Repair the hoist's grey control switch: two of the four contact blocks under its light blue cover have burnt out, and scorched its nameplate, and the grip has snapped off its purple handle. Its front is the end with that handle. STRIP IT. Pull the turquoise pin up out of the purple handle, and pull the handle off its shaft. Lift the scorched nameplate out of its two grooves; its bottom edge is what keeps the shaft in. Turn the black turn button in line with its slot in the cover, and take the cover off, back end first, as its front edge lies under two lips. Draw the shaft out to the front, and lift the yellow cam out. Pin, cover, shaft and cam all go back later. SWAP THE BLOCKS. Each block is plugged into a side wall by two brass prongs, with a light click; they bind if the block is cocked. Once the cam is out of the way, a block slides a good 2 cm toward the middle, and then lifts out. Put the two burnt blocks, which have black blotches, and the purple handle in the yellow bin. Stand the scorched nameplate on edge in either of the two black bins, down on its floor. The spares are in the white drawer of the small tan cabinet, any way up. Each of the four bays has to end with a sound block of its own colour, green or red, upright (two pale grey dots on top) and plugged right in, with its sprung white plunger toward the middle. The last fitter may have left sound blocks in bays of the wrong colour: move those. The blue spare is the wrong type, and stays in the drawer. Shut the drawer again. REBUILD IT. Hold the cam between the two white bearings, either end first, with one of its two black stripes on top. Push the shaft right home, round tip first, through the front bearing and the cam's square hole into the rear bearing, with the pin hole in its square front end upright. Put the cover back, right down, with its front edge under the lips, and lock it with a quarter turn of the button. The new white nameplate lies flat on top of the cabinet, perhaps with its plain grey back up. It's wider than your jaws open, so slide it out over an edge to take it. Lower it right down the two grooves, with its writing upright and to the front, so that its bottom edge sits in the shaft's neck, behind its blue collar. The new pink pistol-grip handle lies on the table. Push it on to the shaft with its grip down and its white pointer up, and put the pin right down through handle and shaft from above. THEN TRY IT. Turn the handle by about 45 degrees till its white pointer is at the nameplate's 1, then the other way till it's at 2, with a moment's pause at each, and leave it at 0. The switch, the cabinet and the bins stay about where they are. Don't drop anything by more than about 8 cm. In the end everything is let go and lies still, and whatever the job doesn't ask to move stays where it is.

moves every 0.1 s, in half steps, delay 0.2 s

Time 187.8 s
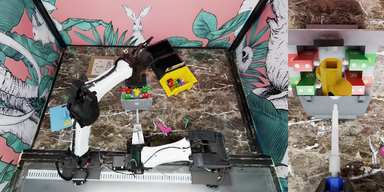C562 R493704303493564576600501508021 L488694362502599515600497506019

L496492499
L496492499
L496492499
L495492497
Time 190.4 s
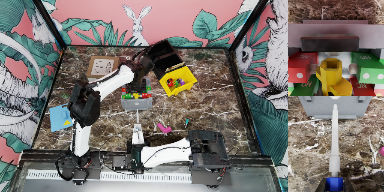C562 R493704303493564576600501508021 L487702360499599514600500507019

L501518489472502497490
L500522492472502497490
L501520496474502497490
L502520499479502498490
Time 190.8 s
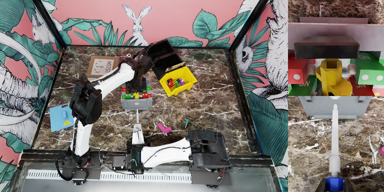C562 R493704303493564576600501508021 L487703360500600507600499508019

L502514499485502498490
L502510499489504497490
L502506499493504498490
L500506500493502498490
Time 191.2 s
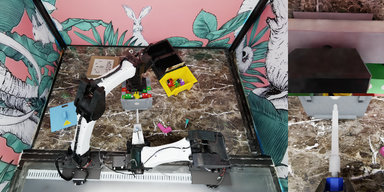C562 R493704303493564576600501508021 L487704360501600499600499508019

L500506500494502500490
L501506502494502500490
L498506501
L498504501
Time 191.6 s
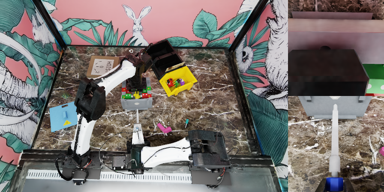C562 R493704303493564576600501508021 L488705360501600497600499507019

hold
hold
hold
R501498502 L496502501
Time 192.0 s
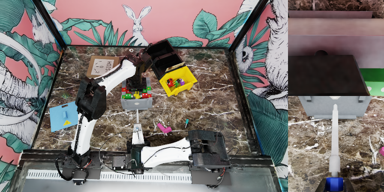C562 R493704303493564576600501508021 L488705360502600496600498506020

R499494504 L494502500
R498494515 L494502500
R496494524 L494502502
R495494528 L496502501
R495494528
R496496522
R495496520
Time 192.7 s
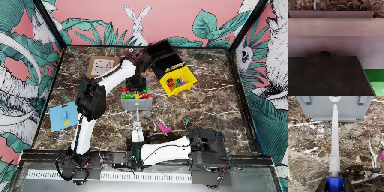C562 R492704305494564576600499508021 L487705360502600495600498506020

R497496519
R498494521
R498494515
R498492509
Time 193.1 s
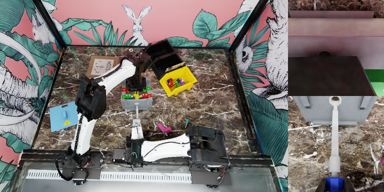C562 R492705308494564577600499508021 L487705360502600495600498506020

R497492503
R499494502
R499494502
R499494502
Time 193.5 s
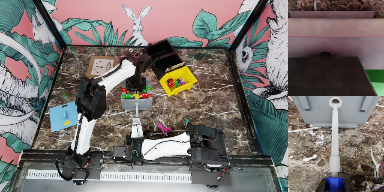C562 R492705310494564577600499509021 L487705360502600495600498506020

R499494502
hold
hold
R499504498
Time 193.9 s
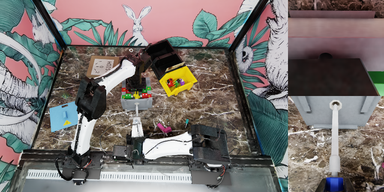C562 R492703310493564577600500509021 L487705360502600495600498506020

R499504498
hold
hold
hold
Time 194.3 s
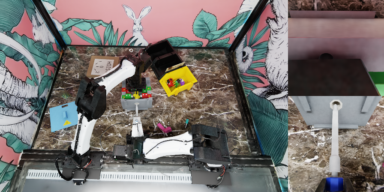C562 R492704310492564576600501509021 L487705360502600495600499506020

R501502502
R500502506
R501500510
R501500512
R500500515502500499490
R498500515
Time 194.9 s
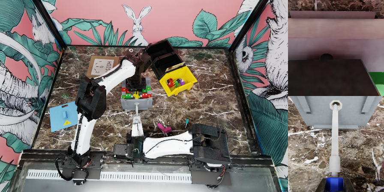C562 R492704311493564576600501509021 L487705360502600495600499506020

R496500518
R497500519
R497500519
R496498518
